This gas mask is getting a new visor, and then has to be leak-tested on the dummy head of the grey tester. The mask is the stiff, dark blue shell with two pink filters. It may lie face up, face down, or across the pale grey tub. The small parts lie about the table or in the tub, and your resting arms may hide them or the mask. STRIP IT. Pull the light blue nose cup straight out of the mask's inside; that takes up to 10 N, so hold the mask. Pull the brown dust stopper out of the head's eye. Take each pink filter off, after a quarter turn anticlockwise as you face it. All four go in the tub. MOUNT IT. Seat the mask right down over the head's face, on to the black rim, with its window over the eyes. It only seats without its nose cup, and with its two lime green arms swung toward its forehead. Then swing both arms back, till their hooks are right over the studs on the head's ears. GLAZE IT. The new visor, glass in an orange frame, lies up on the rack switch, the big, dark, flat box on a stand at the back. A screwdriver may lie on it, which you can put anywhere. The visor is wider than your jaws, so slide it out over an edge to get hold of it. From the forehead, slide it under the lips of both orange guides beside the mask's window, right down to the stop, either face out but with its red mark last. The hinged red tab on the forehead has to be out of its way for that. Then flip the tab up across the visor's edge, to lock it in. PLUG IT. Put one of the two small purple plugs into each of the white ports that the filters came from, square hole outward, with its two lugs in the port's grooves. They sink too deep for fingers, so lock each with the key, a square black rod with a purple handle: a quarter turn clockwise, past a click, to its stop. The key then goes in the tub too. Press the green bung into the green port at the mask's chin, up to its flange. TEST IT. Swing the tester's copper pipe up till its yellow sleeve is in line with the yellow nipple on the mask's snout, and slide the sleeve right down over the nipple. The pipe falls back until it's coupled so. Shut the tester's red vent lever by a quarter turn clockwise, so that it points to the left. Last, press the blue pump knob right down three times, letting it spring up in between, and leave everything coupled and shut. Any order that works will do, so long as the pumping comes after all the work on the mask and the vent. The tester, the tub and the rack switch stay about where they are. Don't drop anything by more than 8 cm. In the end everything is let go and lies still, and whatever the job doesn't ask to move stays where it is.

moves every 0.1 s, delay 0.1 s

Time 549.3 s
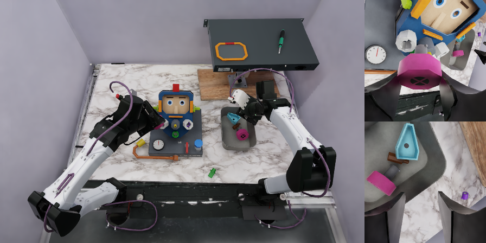C560 R577706377481585549551465579049 L475678352534567566578441519054

R528498494505528510500 L522484501506526516490
R529501496505528510500 L524486502506526516490
R529501499506529510500 L526488503507526515490
R529502502507529510500 L528490504508526515490
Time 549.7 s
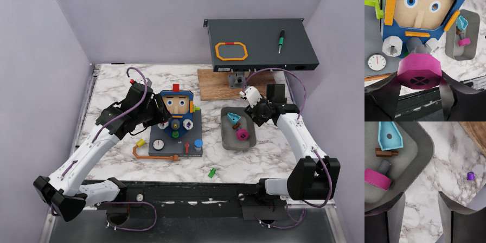C560 R585705375488581557572468561049 L483672355539568562588453497054

R529503504507529510500 L530493506508527514490
R530504506508529510500 L532495507509527514490
R531506509508529509500 L535498508509526513490
R531509511508529509500 L537500508509526513490
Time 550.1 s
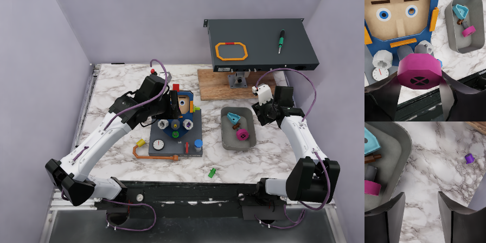C560 R594706375497578563588472538049 L492670358543569558590466473054

R532512514508529509500 L540503508510526512490
R532516517508529510500 L541505510510526512490
R533520518507528510500 L542509510511526511490
R533521520507528509500 L545509512512526510490
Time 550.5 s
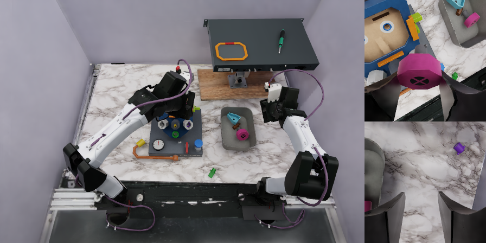C560 R602710379508574566597479513049 L504673361546572552585481451054

R525515516507522506500 L534504509510520506490
R524515516507521506500 L535504509510519505490
R525514517507521506500 L537504510511519504490
R524514516507520505500 L536502510510517502490
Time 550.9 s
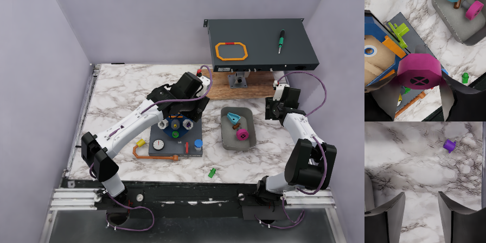C560 R609715384516573567599485492049 L514678363548574548575494434054

R527517518506521505500 L540508510510518503490
R527515521507521505500 L541511509510519504490
R527512522508520505500 L539508509510518503490
R529512526509521504500 L542510509510519502490
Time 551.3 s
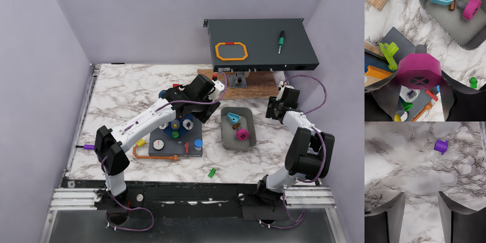C560 R614723387523574564596492475049 L524684366550574545564504423054

R530509530510521504500 L542513508510518502490
R530508532511521503500 L541512509510518502490
R525502524509516502500 L544515508510518502490
R518496515507511500500 L544516507510519502490
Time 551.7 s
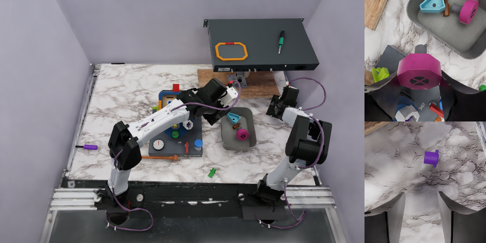C560 R620730393530573561591497459049 L535691368552574542551513415054

R513490509506507499500 L545517507510519502490
R511488509506505498500 L544519507510518501490
R510489507505504498500 L544521506509518501490
R509491506504504498500 L542521505508517501490
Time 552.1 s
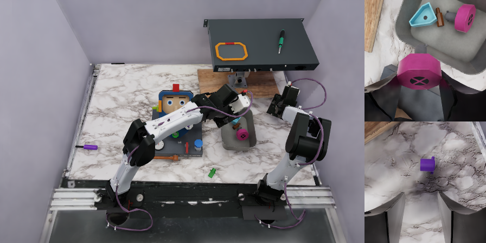C560 R622731395532572561589500454049 L546700370553575540536522409054

R508492505504503498500 L535517504507514499490
R506494504503502498500 L527515503506512498490
R503497502 L520513501504509497490
L519514502504508497490
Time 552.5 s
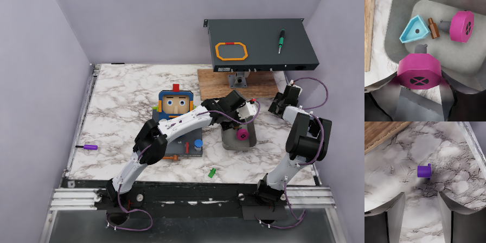C560 R624729397535569563588500452049 L554708371555575538525528407054

L515523500502507498490
L512530498501506499490
L508532496500505499490
L507522497500504498490
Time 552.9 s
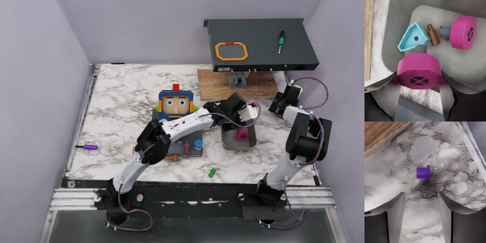C560 R624728397535569563587499452049 L556713372556574538522531407054

L508516497500504497490
L509511498500503496490
L508512498500503497490
L506514497499503498490
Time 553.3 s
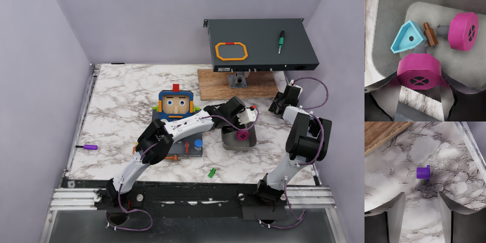C560 R624728397535569563587499452049 L557718372557573538521532407054

L505516496499503498490
L504516496499503498490
L504516496499503498490
L505512496499503498490
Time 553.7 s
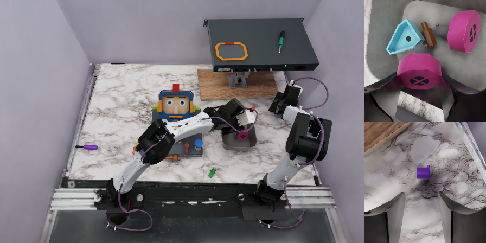C560 R624728397535569563587499452049 L557721372557573538521532407054

L506508496499503498490
L505506496499503498490
L504506496499503498490
L504505496499503498490
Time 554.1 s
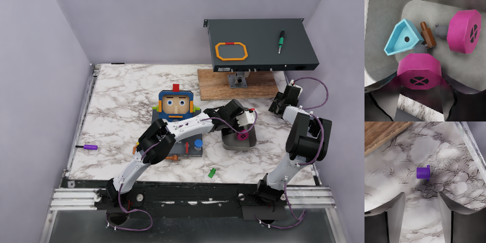C560 R624728397535569563587499452049 L557722372557573538521532408054

L504506495499503499490
L504504496499503499490
L503502497
L502501498
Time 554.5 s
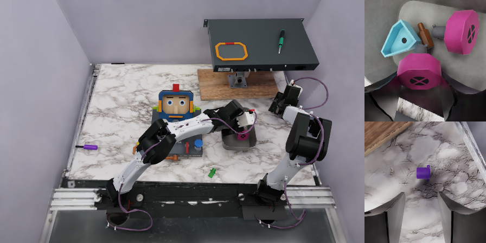C560 R624728397535569563587499452049 L558723371558572537520531407054

hold
hold
hold
hold
